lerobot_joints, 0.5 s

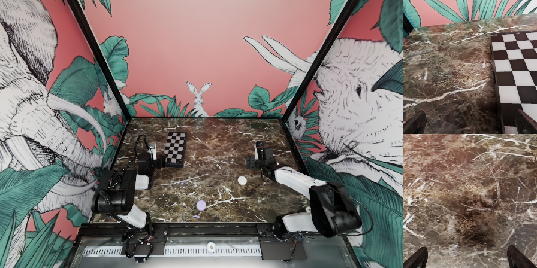R joints 13 80 35 -6 9 10, 343 -250 77, 66 -2 -75, -1 -100 2, 83. L joints 3 91 21 43 -1 7, 382 318 76, 89 4 -45, -1 -99 -12, 93. Camera -121 62 880, 63 -1 -77, -1 -100 1
{"right_j1.pos": 13.3, "right_j2.pos": 79.8, "right_j3.pos": 35.5, "right_j4.pos": -5.6, "right_j5.pos": 9.5, "right_j6.pos": 9.8, "right_grip.pos": 90, "left_j1.pos": 2.6, "left_j2.pos": 91.1, "left_j3.pos": 21.4, "left_j4.pos": 43.4, "left_j5.pos": -1.0, "left_j6.pos": 7.2, "left_grip.pos": 100}

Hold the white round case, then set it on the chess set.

{"right_j1.pos": 22.2, "right_j2.pos": 87.6, "right_j3.pos": 53.4, "right_j4.pos": -43.2, "right_j5.pos": 7.3, "right_j6.pos": 27.4, "right_grip.pos": 82, "left_j1.pos": 2.6, "left_j2.pos": 91.1, "left_j3.pos": 21.4, "left_j4.pos": 43.4, "left_j5.pos": -1.0, "left_j6.pos": 7.2, "left_grip.pos": 100}
